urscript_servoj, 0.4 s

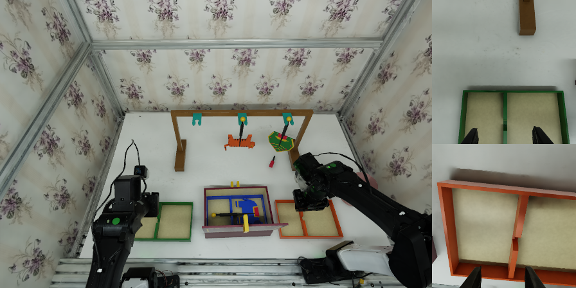R joints 18 75 50 -65 0 19, 190 -244 91, 2 1 -100, -2 -100 -1, 38. L joints -5 49 46 -49 1 0, 239 282 179, 63 -6 -78, -10 -99 0, 46. Camera -109 95 891, 61 -6 -79, -10 -99 0
servoj([0.3062, 1.3036, 0.8761, -1.1373, -0.0038, 0.3233]) # right
rq_move(153) # right
servoj([-0.0799, 0.8517, 0.8005, -0.8573, 0.0124, 0.0076]) # left
rq_move(133) # left

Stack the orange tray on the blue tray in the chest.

servoj([0.2506, 1.2729, 0.8475, -1.1331, 0.0196, 0.3517]) # right
rq_move(154) # right
